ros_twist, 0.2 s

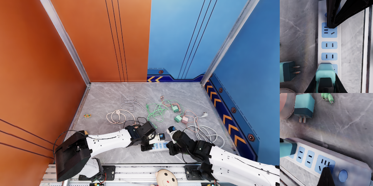R 138 -120 44, 31 43 -85, 34 -88 -32, 0. L 144 -15 62, 4 -49 -87, -100 -8 0, 25. Camera -57 57 793, 65 0 -76, 0 -100 0

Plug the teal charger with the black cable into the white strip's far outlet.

right_twist: {linear: {x: 0.014, y: 0.021, z: -0.036}, angular: {x: 0.04, y: 0.03, z: 0.03}}
right_gripper: {position: 0.000}
left_twist: {linear: {x: 0.006, y: -0.003, z: 0.007}, angular: {x: -0.03, y: -0.02, z: 0.00}}
left_gripper: {position: 0.042}
